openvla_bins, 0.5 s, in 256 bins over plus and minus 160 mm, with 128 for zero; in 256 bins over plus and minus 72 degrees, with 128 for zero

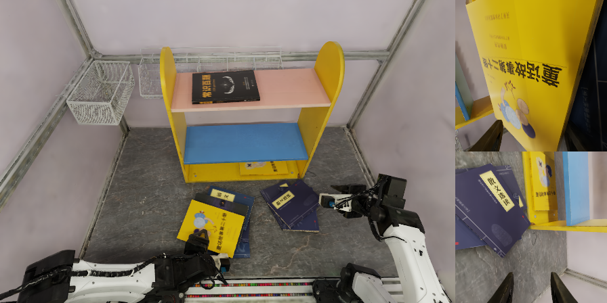R 356 140 793, -35 -13 93, 7 -99 -11, 39. L -87 308 820, 23 -26 94, -19 93 31, 64. Camera 872, 0 -64 -77

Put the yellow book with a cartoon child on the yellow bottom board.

128 128 128 128 128 128 109 128 128 128 128 128 128 178
